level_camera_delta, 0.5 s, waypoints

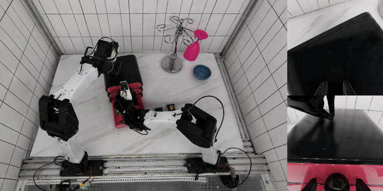R -88 728 453, -21 25 95, 98 -1 22, 53. L -141 684 574, 18 78 60, 96 0 -29, 23. Camera 884, 1 86 50, 100 -1 0

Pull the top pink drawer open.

R501501500499501500483 L499524495493501503499
